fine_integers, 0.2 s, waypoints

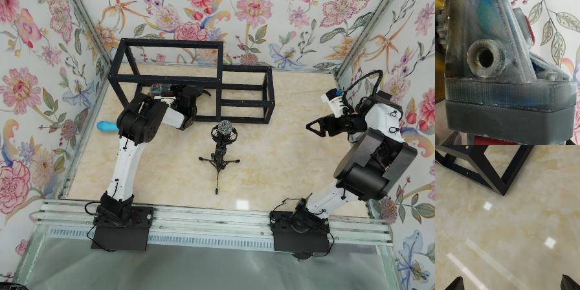R 320 -367 153, 43 55 -71, 51 -80 -31, 78. L 551 191 53, 86 47 -21, 26 -6 96, 72. Camera -155 -19 848, 48 1 -88, 3 -100 1
31984,-36710,15329,-24749,-5586,-8031,7815,55118,19064,5314,12206,16982,15312,7244

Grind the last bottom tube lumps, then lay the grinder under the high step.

31984,-36699,15342,-24745,-5592,-8042,7910,53191,17984,7232,11966,17146,15257,7168
